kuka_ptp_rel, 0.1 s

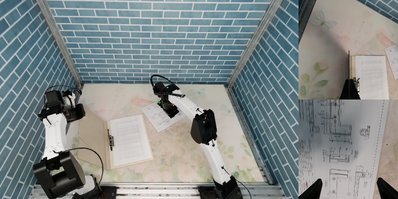R joints 32 141 132 -76 16 84, 448 -78 71, 22 -18 -96, -79 -60 -7, 84. L joints 26 81 72 -49 24 0, 343 391 204, 61 -15 -78, 21 -91 35, 3. Camera -130 55 896, 63 -1 -78, 0 -100 1

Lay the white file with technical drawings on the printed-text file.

R: PTP_REL {A1 -0.36, A2 0.83, A3 1.44, A4 -0.85, A5 -0.07, A6 0.24}
R: GRIP(83.6)
L: PTP_REL {A1 0.04, A2 0.02, A3 -0.07, A4 0.07, A5 0.02, A6 0.03}
L: GRIP(0.0)
